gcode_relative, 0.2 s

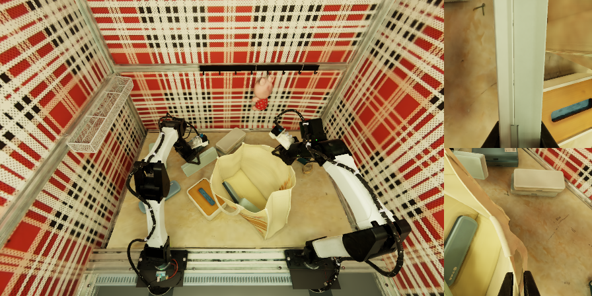R 346 -166 294, 50 48 -72, 74 -66 8, 9. L 403 186 150, -6 -45 -89, -80 -51 31, 26. Camera -118 57 886, 63 0 -77, 0 -100 -1

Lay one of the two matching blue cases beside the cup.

T1 G91 G1 X0.0 Y0.0 Z0.0 A0.0 B0.0 C0.0 S0.0
T2 G91 G1 X3.2 Y3.7 Z-20.8 A0.1 B3.1 C0.5 S0.0
